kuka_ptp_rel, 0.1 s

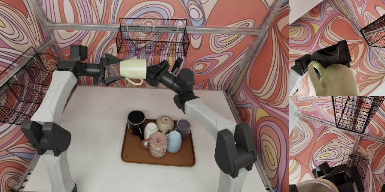R joints 24 112 92 37 -35 86, 446 40 383, 48 84 26, 34 9 -94, 39. L joints -2 115 129 -54 70 -105, 423 114 414, 22 -95 -22, 81 5 59, 66. Camera -85 -11 790, 69 5 -72, 6 -100 -1

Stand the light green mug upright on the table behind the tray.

R: GRIP(37.0)
L: GRIP(25.7)
